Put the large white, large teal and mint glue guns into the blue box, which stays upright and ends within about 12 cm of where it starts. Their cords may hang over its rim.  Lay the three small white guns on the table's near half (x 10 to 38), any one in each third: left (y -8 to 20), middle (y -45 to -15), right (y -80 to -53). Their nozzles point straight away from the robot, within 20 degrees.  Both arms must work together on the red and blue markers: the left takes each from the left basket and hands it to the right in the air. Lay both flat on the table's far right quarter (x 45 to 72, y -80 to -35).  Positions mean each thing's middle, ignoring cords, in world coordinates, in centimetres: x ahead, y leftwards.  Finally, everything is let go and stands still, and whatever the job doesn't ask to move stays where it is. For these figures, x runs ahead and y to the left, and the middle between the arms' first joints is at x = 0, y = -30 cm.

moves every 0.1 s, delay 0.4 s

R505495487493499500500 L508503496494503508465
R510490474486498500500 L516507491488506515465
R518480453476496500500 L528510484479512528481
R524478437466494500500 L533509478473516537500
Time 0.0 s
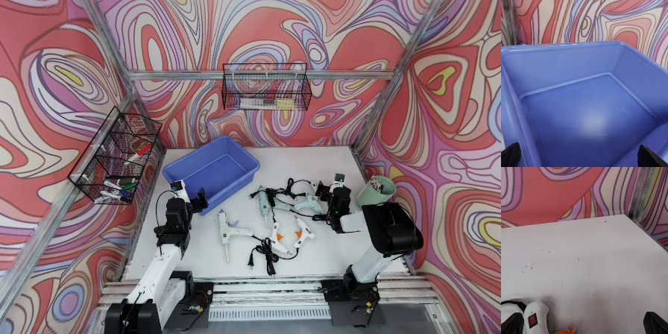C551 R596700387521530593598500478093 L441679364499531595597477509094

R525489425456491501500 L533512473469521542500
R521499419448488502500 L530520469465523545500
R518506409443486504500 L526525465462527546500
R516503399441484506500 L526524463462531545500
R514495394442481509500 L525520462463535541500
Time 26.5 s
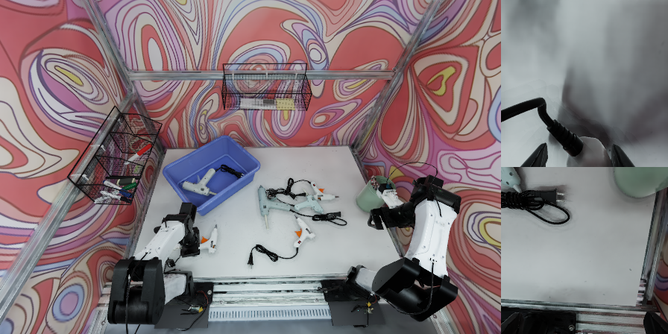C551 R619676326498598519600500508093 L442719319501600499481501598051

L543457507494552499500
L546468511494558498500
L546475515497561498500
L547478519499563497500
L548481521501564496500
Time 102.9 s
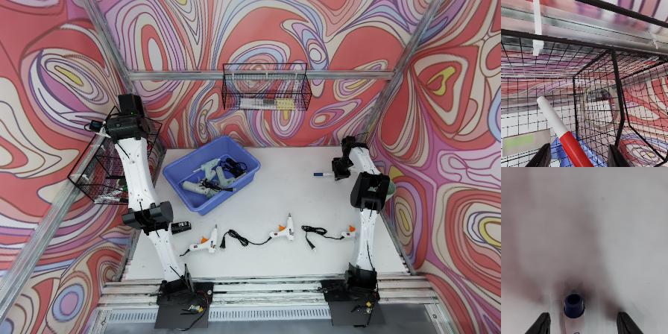C551 R614721413499599517499517401051 L392629385441567545517456588046

L500503502
L500502502
L500502502
L500502501
hold
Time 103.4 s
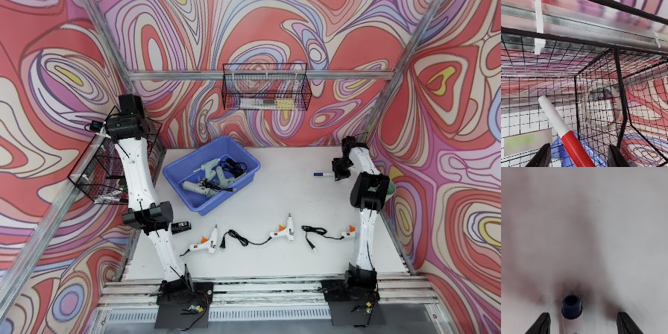C551 R615721412500599516499516401051 L392629385441568544517457589046

hold
L501494501
L501494500
L500495500
hold
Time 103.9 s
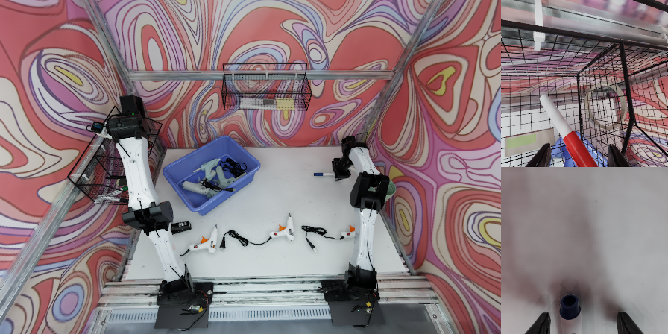C551 R615721412500599515499515401051 L392631385441569543516459590046

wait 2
R499486498 L499506501499500497500
R500473496 L498510501499500495500
R497450491502499501500 L496518502497500492500
R493430487503497502500 L495527503495500490500
R478423478507490506500 L495532504493500490500
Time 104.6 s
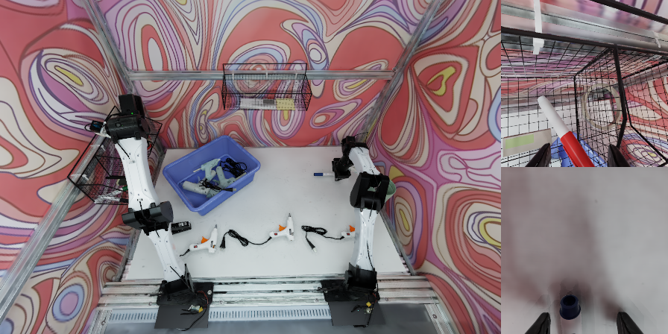C551 R615721412500599515499515401051 L392630385441568544517457588046

R465413473512483509500 L497533505492500490500
R451415467518476512500 L498532504493501490500
R441423470523471514500 L498530504493501490500
R434435474527468515500 L498528502493500491500
R433442478529467515500 L498526502494500492500
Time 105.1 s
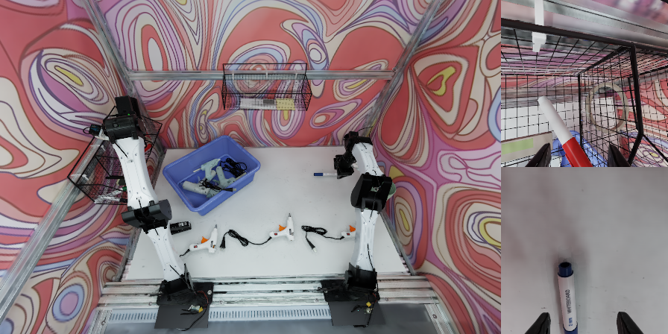C551 R612709407496599513502513401051 L390634386446572542513457589046

R435443481533468514500 L499522501494500493500
R435440481535469514500 L499519500495500493500
R435437479538470513500 L500513499496500495500
R434434479540471513500 L500510499497500496500
R435435478541473512500 L501509499497500497488
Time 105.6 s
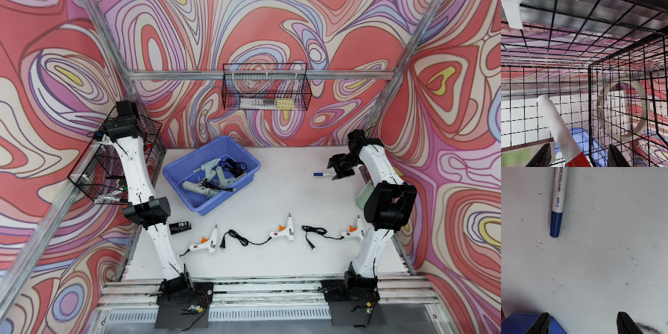C551 R591688390474593525528532410051 L388643388452579538509462592046

R435435477542474512500 L500510500497500497488
R436435476544476511500 L500512500497500496485
R437434476545478511500 L499512500496500496492
R438432475547480510500 L499511499497500497500
R439429476548482510500 L500509499497500497500
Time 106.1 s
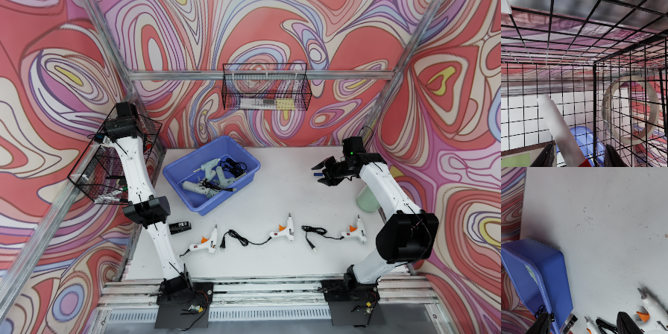C551 R567672378450576541547564439051 L388646388454581536508463593038

R440428475548485510500 L500508499497500497474
R443428475549489510500 L500508499497500497474
R455433480545494510500 L503512499496501496489
R466438485540497510500 L504514499494501496500
R485448495531501509500 L504514498495501496500
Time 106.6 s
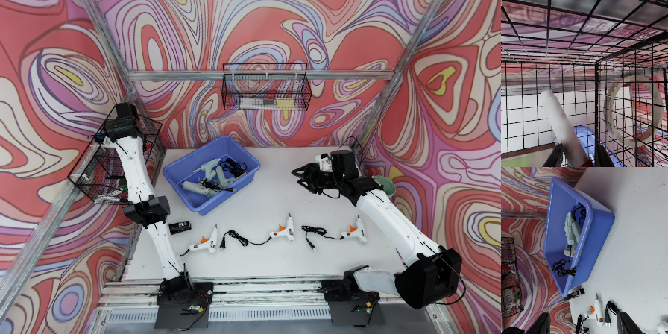C551 R541657365430551551552585486051 L387646388454581536508463593020

R498457500523503508500 L504513498495501496500
R505465501517503506500 L503513498494501497500
R505469498514502506500 L504513497494501497500
R505472496513501505500 L504508497495501498500
R504472496512500506500 L505504495496501499500
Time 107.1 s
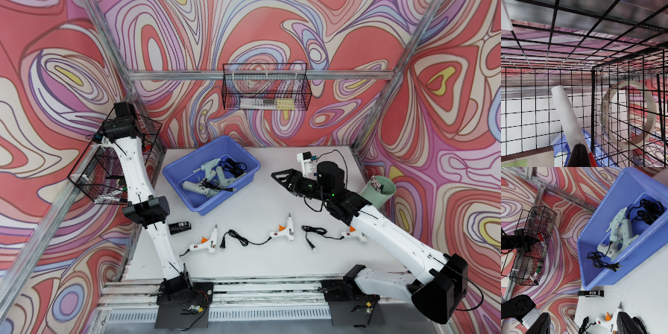C551 R522645357421528555546586523051 L387645389454580537507462592000

R504474496511500505500 L506496493498500501500
R501481498508500504500 L507488491499500503500
R499491499504500502500 L509480490501500506500
L511471489503501508500
R500502501 L512462487505501510500
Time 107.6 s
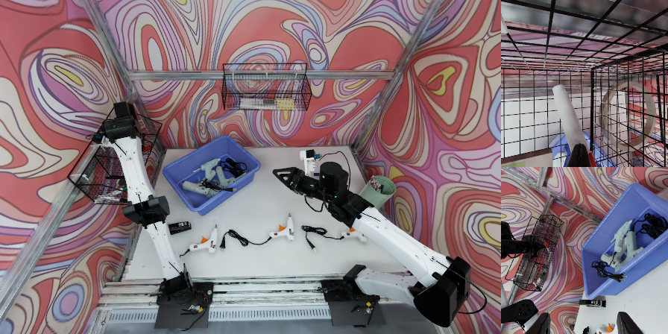C551 R523640357422521559545585529051 L386645389454580537507461592000

R500503501 L513453485508501511500
R500503500 L519445483510504512500
R499502500 L525436480512507513500
R499502500 L526436478512510512500
L525441474511511510500
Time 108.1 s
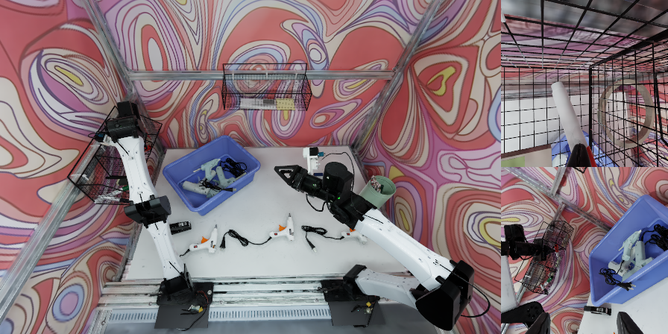C551 R524636357422515560543584534051 L388645389451579537509463592000

L516454471507507508500
L509465473505503507500
L504473476503501506500
L503477478503500506500
L502477478503500505500
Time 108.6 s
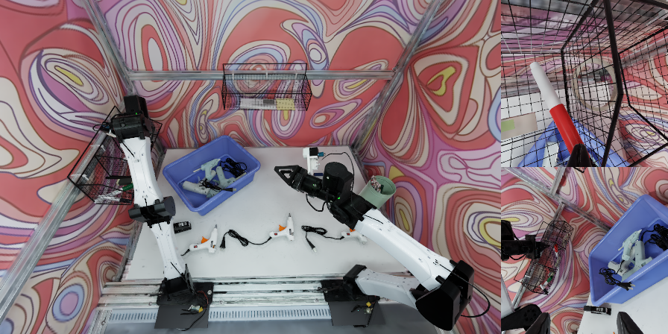C551 R524636357422516560543584534051 L398634390452573549522456587000

L502477478503500505500
L502478479503499505500
L501483482502499504500
L499492487500499503500
L498502494
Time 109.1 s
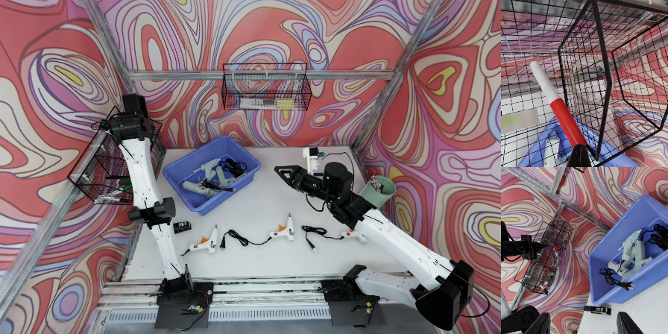C551 R524636357422516560543584534051 L399631389453572551525456586000

L499508498497499500500
L499509499
L500509499
L500509499
L500509499
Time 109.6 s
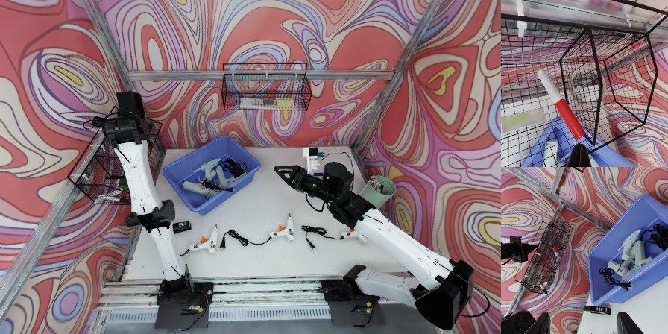C551 R524637357422516560543584533051 L399624384449567554527452584000

L500509499
L501508499
L501507498
L501505497
L501504496
L501503496
L501503496
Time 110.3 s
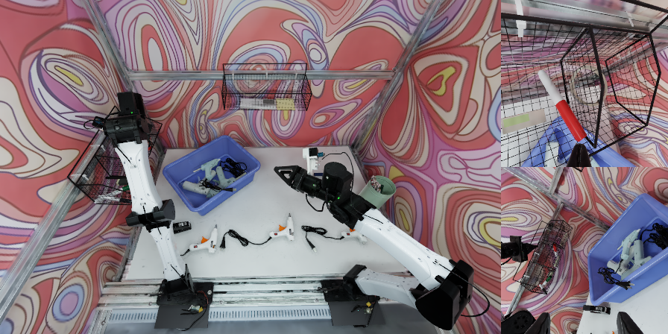C551 R524637357422516560543584533051 L399625385449567553527453584000

L501503496
L501504496
L501504496
L501505496
L501505496
L501505496
L496511497498494497534
L490518498498488496534
L485525498498482495522
L483529498497479495500
L487523496497484497500
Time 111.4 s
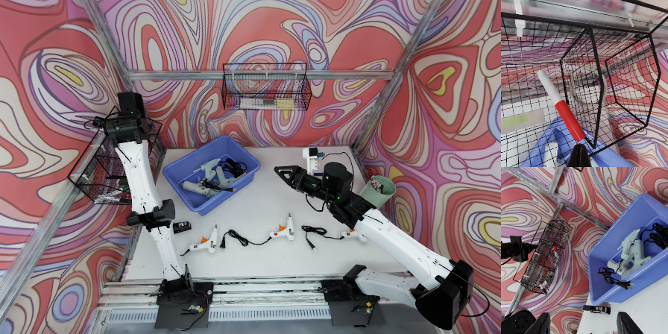C551 R524637357422516560543584533051 L399625385449567554526453584007

L491513494498489498500
L494505492499494500500
L496503492498496500500
L496503492497497501500
L496503492497498501500
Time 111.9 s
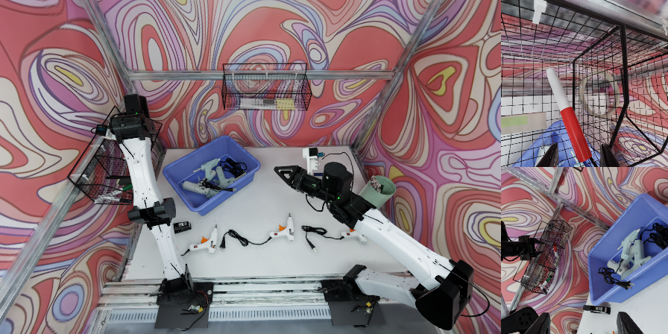C551 R524637357422516560543584533051 L396632387445571545509452587034

L497504493497498501500
L498503493
L500503494
L501502495
L501502495
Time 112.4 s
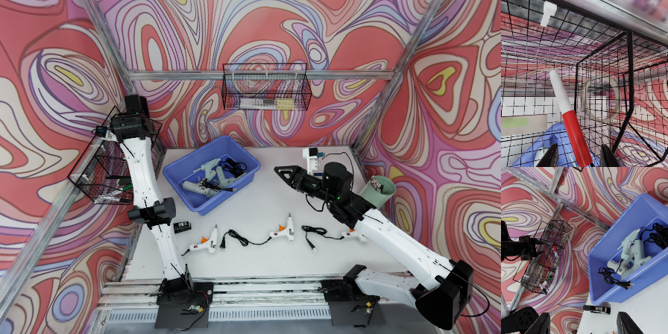C551 R524637357422516560543584533051 L395632386443570543505451587034

L501502495
L501502495
L501502495
L502502495
L502502495
L502502495
L502502495
L501502495
L500505496498500498500
L498508497497500497500
L495513499497500496500
L493518502496500495500
L494523505496501494500
L494528508496502494500
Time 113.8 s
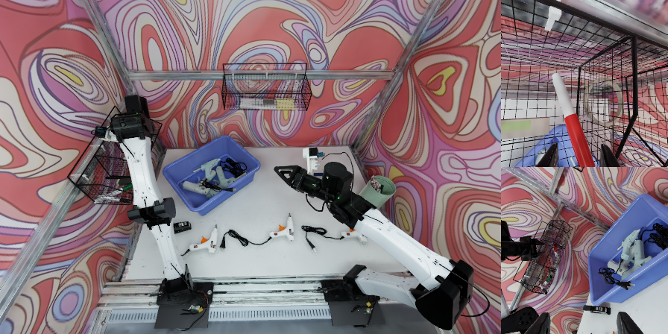C551 R524637357422516560543584533051 L394633386442570541504452588034

L495530510495502494500
L496530510496503494500
L497525509495503494500
L499518507496503495500
L502514505497503496500
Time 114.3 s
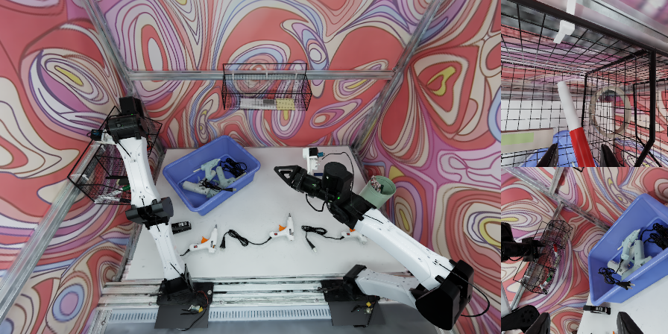C551 R524637357422516560543584533051 L390636386443573538500453589034

L503512504497503497500
L503511504497503497500
L503511504497503497500
L503511504497503497500
L503510503497502498500
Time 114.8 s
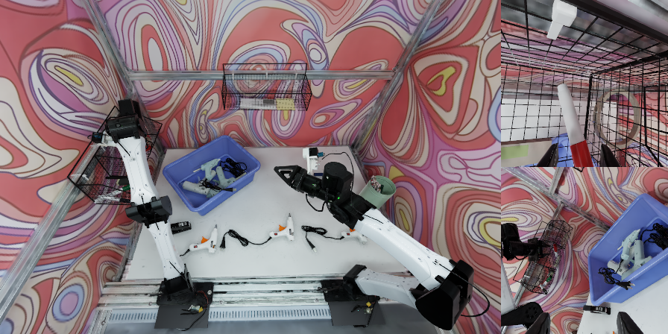C551 R524637357422516560543584533051 L388640387445575537498455589034

L502508501497502498500
L501505499
L502502497
L501501496
L501501496
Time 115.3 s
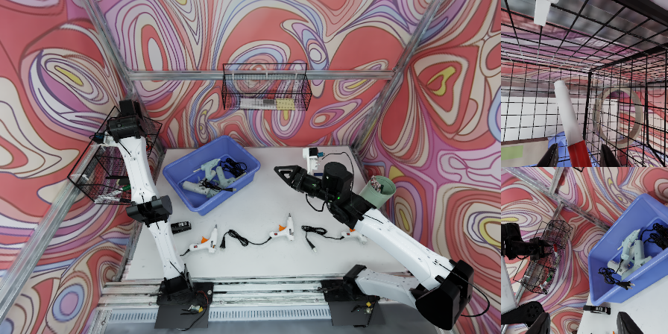C551 R524637357422516560543584533051 L388642389447577537499456590034

L501498496
L501495496
L501494496
L501493497
L501492497
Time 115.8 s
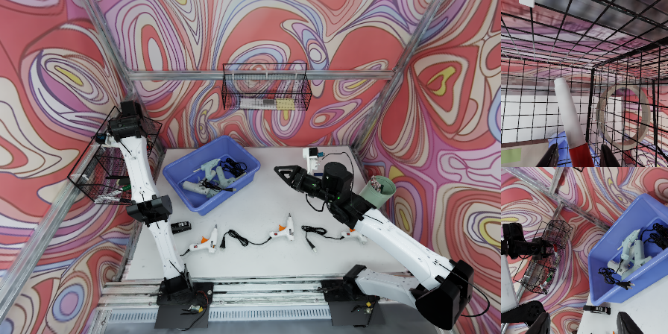C551 R524637357422516560543584533051 L388645389449578535499459591034

L500493498
L500497500
hold
L499501502
L499501503
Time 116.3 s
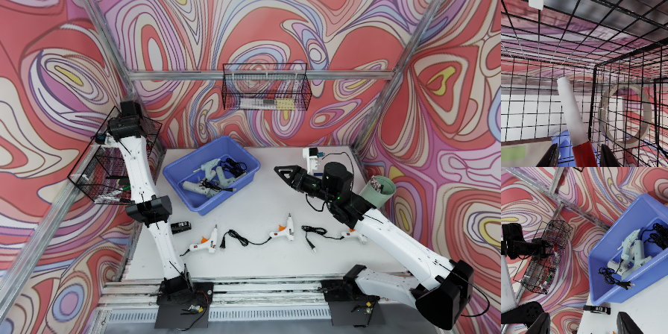C551 R524637357422516560543584533051 L388644388449579535499459591034

L499501503
L499500502
L499499502
L499499503
L499499503
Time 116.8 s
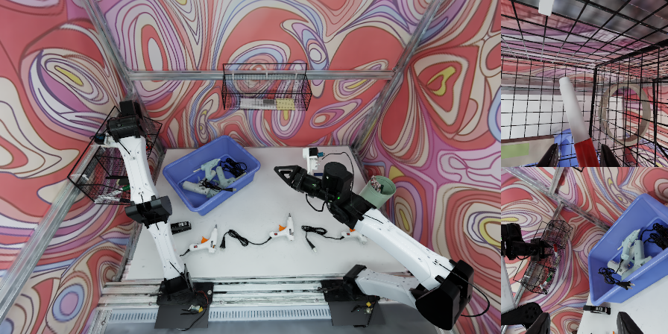C551 R524637357422516560543584533051 L389643388449579535499459591034

L499499503
L499499503
L501497500
L503495498
L505493494
L508491491501499501500
L509490488
L510490486
L507491492
L503490500504499503500
L498489509507499504500
L497490512508500505500
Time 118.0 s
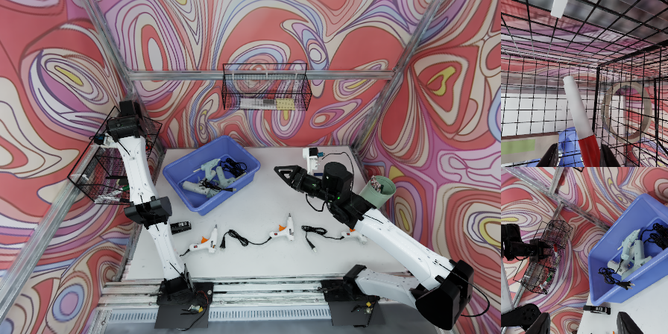C551 R524637357422516560543584533051 L390643386449579534499460592034

L496485518512500506500
L494482521514500507500
L491482523515500507500
L490484523514500507500
L488487523513500506500
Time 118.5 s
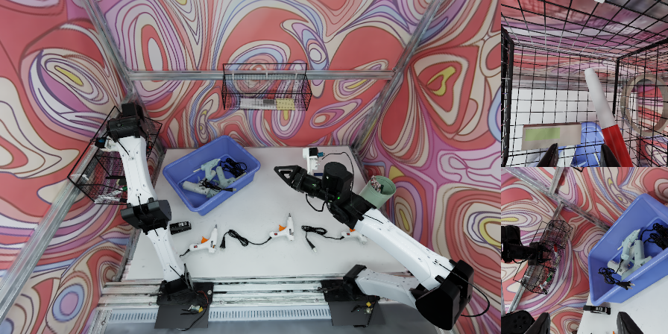C551 R524637357422516560543584533051 L392644381450582530499465594034

L488490524512500505500
L487492525511500505500
L487493524511500504500
L487495524510500503500
L487496523510500503500
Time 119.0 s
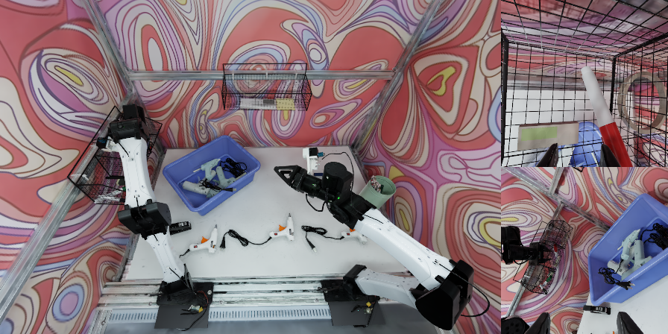C551 R524637357422516560543584533051 L392644382450580532501463593034

L488496523510500502500
L489496523510500502500
L491493523510500503500
L491493523510500503500
L491493522510500503500
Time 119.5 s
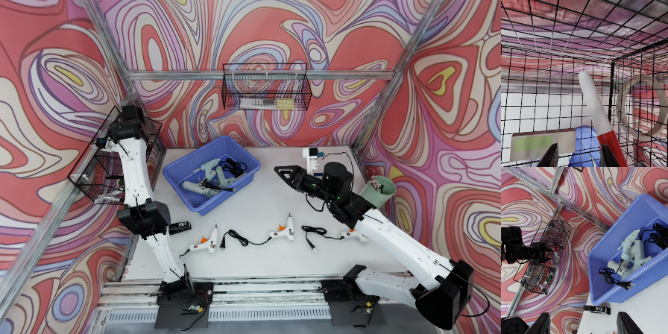C551 R524637357422516560543584533051 L390646383449580532501463593034

L491493522510500503500
L491493522510500503500
L492492522510500503500
L493493521509500503500
L495494518508501502500
L496496515506501502500
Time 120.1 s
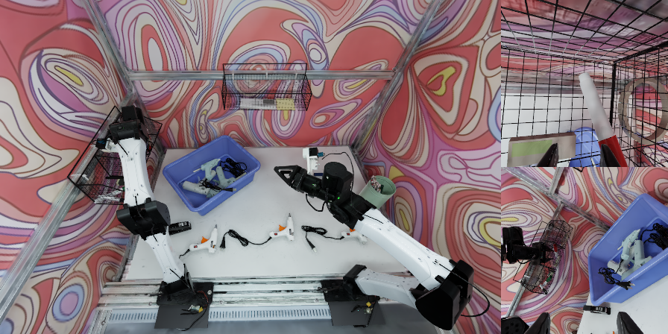C551 R524637357422516560543584533051 L390646383449580532500462593034

L497497511504501501500
L499499507
L500500503
L500496500
L501493498
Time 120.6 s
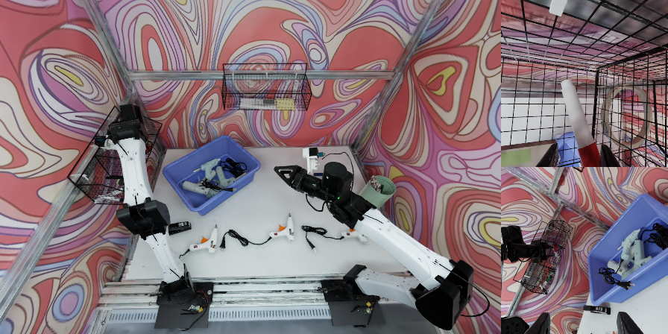C551 R524637357422516560543584533051 L388644387447576538501456590034

L501493498
L501495498
L501496498
L501499498
L501500498
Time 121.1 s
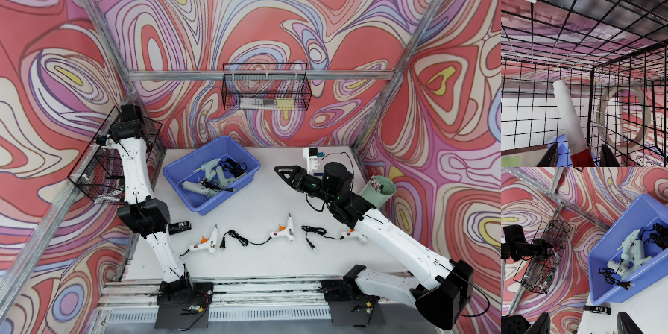C551 R524637357422516560543584533051 L388646389448576538501456590034

L501500498
L501500497
L500502497
L499505496
L497507498
L495504500501500499500
L494501502
L495503503501500499500
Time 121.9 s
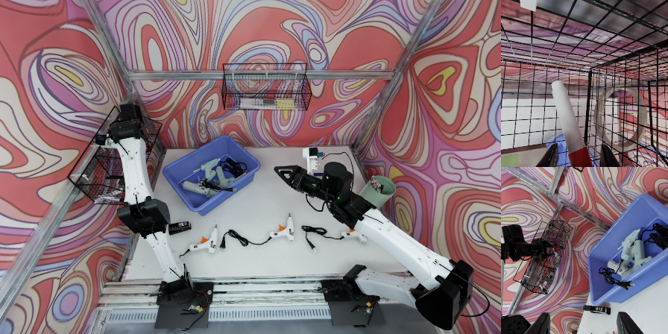C551 R524637357422516560543584533051 L388645389448576538501456590034

L496504503
L497505504
L497505504
L497506504
L498506503
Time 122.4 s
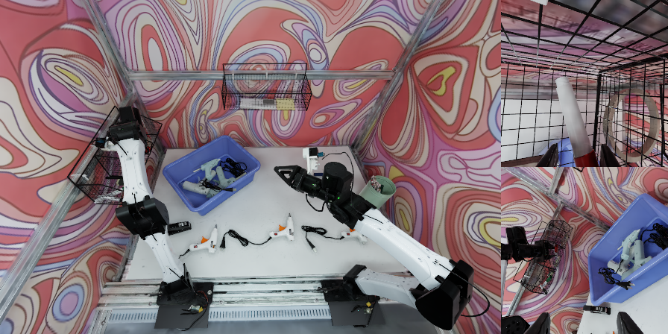C551 R524637357422516560543584533051 L386648389449577537500457590035

L498505503
L498504503
L498503503
L498503502
L499503502
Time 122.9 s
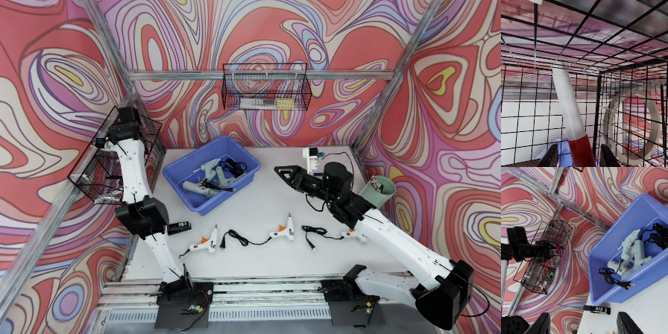C551 R524637357422516560543584533051 L385649389449577537500457590035

L500502501
hold
hold
hold
L501502501499500499494
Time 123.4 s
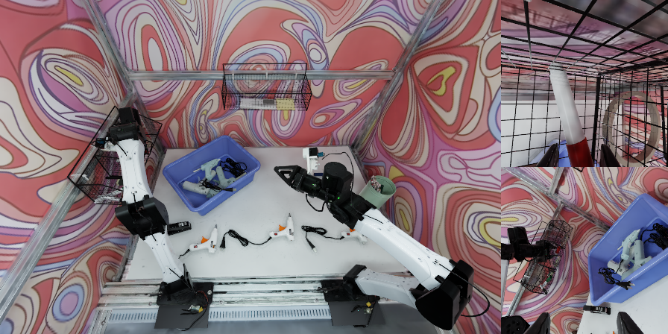C551 R524637357422516560543584533051 L385649390449577538500456590035

L502504502498501498494
L502505503497502498500
L503507503497502498500
L503508501496501498500
L503507500496501498500
L502506500497501499500
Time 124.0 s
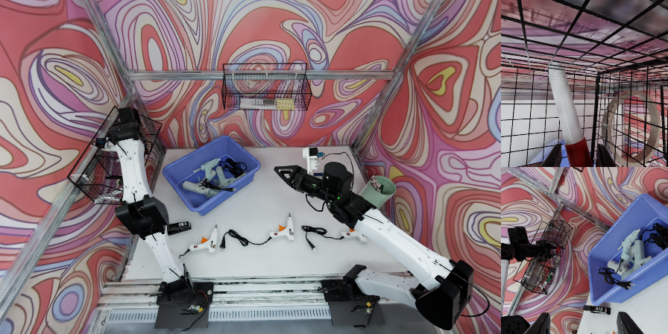C551 R524637357422516560543584533051 L385649390449577538501456590029

L502505499
L502505500
L502504500
L502503500498500499472
L502503499498500499472
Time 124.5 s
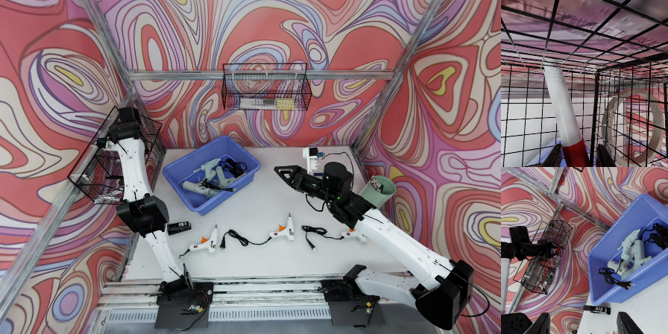C551 R524637357422516560543584533051 L385650391451579537501458591029

L501503500499501500480
L500503500499501500480
L500503500499501500480
L500503500
L500503500
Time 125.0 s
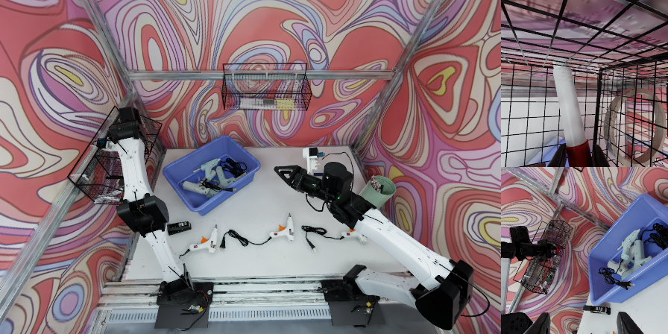C551 R524637357422516560543584533051 L386651390451579536500458591022

L500503500
L500503500
L501503501
L501503500
L500502500
L500502500
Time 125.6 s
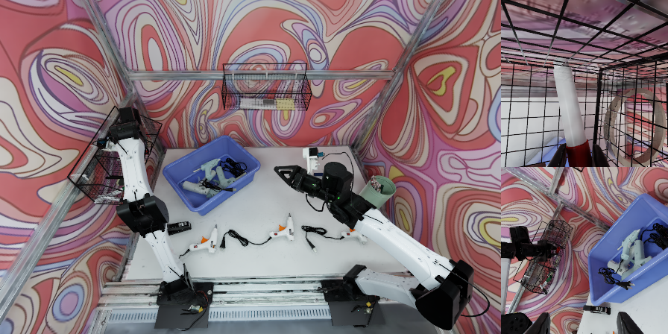C551 R524637357422516560543584533051 L386651390451579537500458591022

L500502500
L501502500
L500502500
L500502500
L500502500
L502499500
L504495499500501502490
L506490497501500503490
L507484495502500504490
L510476493503500506490
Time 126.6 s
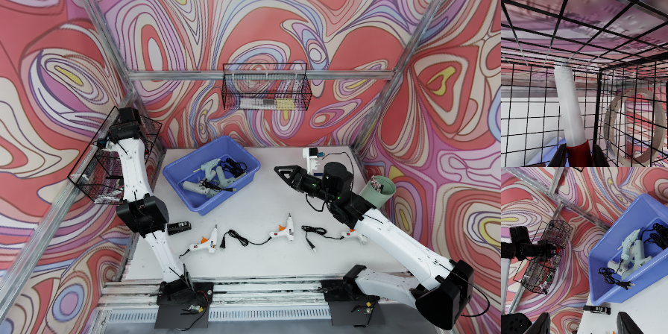C551 R524637357422516560543584533052 L386651390451579537500458591022

L514468491505500508490
L518459488507500510490
L522450485509500511490
L531441481511501512490
L540438479512501511484
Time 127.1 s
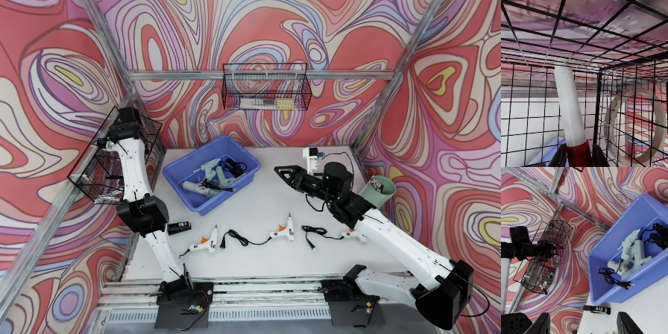C551 R524637357422516560543584533052 L386651390450579536501458591022

L540449478512498506485
L537461479511497503485
L528474483509496499490
L513478486510494498490
L499475485512491499490
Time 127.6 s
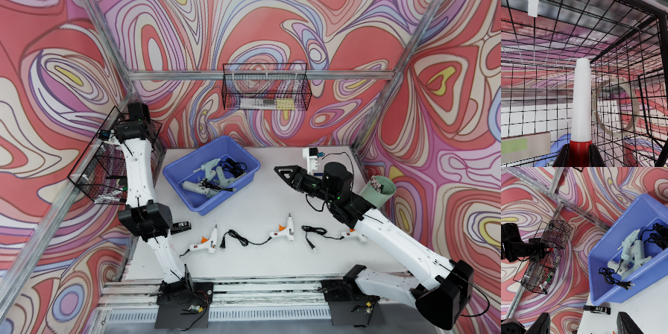C551 R524637357422516560543584533052 L392639388440569541511457590017

L496475484512490499490
L496475484511490499490
L496475485511491499490
L496476487511492500490
L496478491511493500490
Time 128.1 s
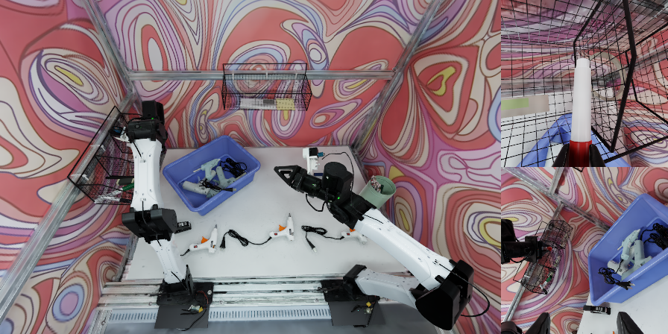C551 R524637357422516560543584533052 L403637387443569543517458589017

L496484495508494500490
L497494501505496500490
L498502505
L500507506
L500508506
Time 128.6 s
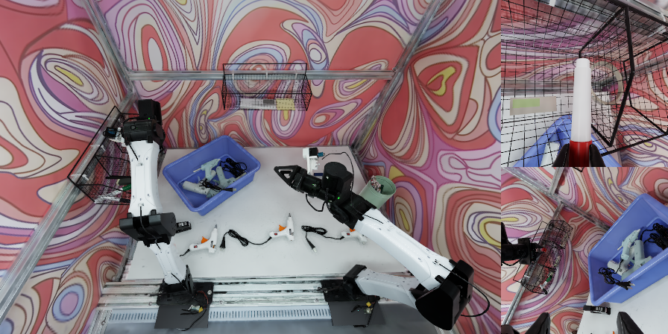C551 R524637357422516560543584533052 L403632383441567544512453588017

L500507506
L500506505
L500504504
L500504503
L500504502
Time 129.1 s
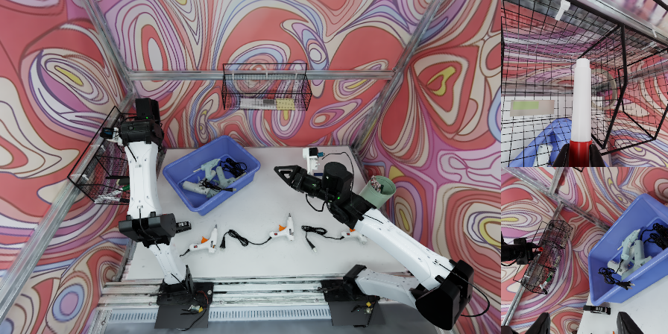C551 R524637357422516560543584533052 L402629382439565545509448585017

L500503502
L501502501
hold
hold
hold
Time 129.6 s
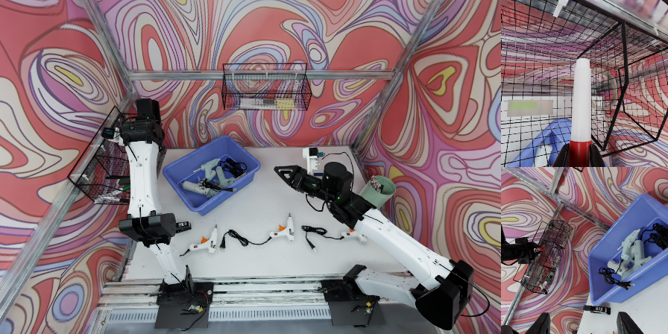C551 R524637357422516560543584533052 L402630383439565545509449585017

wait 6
L515497499501505501490
L528496500502510502490
L551492499504519504490
L568482499508525506490
L573480497505532506490
L570483498501537506490
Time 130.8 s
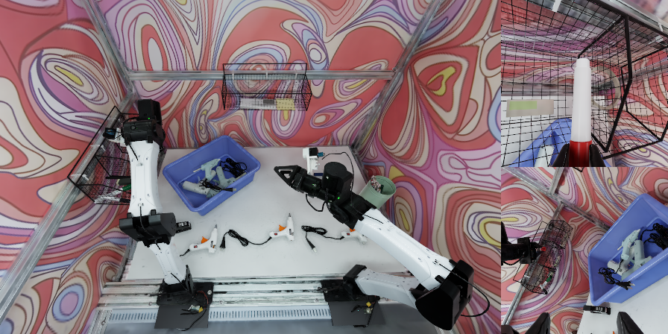C551 R524637357422516560543584533052 L403632383440566544510451587017

L562493499496540506490
L560504498492543507490
L560507497494545508490
L564506496496548508490
L565502496502548508490
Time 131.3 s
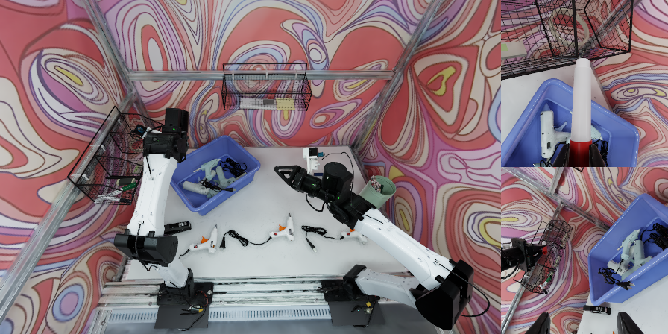C551 R524637357422516560543584533052 L430631382457563564545454576017

L566498497506549508490
L567497497511548509490
L567495498515548509490
L567493499520547510490
L567490499524546510490
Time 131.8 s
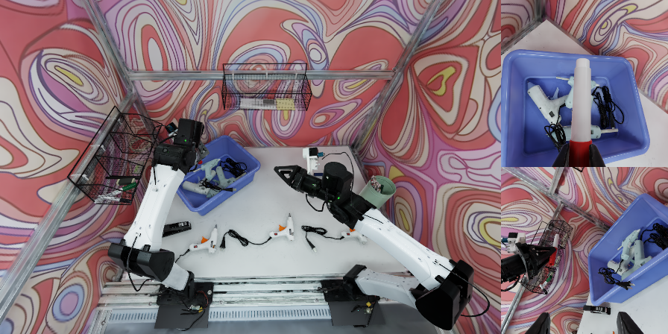C551 R524637357422516560543584533052 L452638379488569572584468545017

R494497508 L567487500529544510490
R487495517 L568484499532542509490
R476489531 L559480500532536507490
R469484540 L550476501531529504490
R471482537 L533471502525519501490
